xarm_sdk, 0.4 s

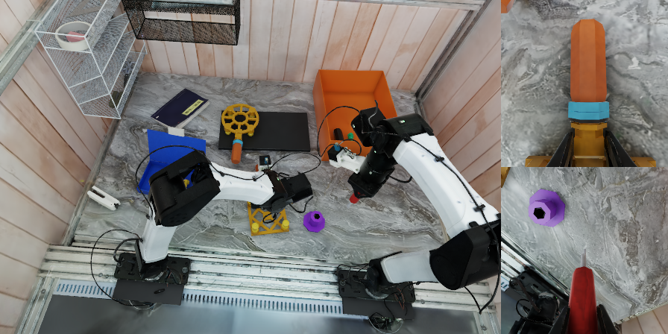R 195 -233 184, -3 -1 -100, 77 -64 -1, 23. L 254 11 25, 55 13 -83, 20 -98 -2, 25. Camera -186 33 894, 52 3 -85, 7 -100 1
right.set_servo_cartesian([195.1, -233.0, 184.0, -179.3, 1.4, 50.2])
right.set_gripper_position(216)
left.set_servo_cartesian([254.1, 11.4, 25.1, -178.5, -34.3, 10.9])
left.set_gripper_position(238)

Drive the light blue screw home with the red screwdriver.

right.set_servo_cartesian([195.0, -233.0, 184.0, -179.3, 1.4, 50.2])
right.set_gripper_position(166)
left.set_servo_cartesian([253.7, 10.8, 25.0, -179.1, -34.3, 11.2])
left.set_gripper_position(346)
